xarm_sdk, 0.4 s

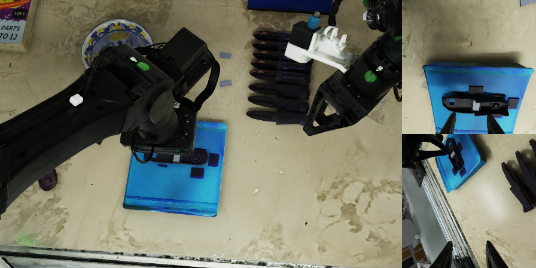R 255 -130 139, -34 56 -76, 59 -51 -63, 39. L 244 86 68, 0 -7 -100, -9 -99 6, 34. Camera 3 2 860, 31 4 -95, 1 -100 -4
right.set_servo_cartesian([254.9, -129.9, 138.7, -140.2, -8.8, 41.9])
right.set_gripper_position(363)
left.set_servo_cartesian([244.3, 86.4, 67.8, 176.3, -0.4, -5.4])
left.set_gripper_position(318)

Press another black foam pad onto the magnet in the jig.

right.set_servo_cartesian([254.9, -129.7, 138.8, -140.1, -8.9, 41.9])
right.set_gripper_position(353)
left.set_servo_cartesian([264.1, 140.6, 75.4, 177.8, 0.3, 14.0])
left.set_gripper_position(323)
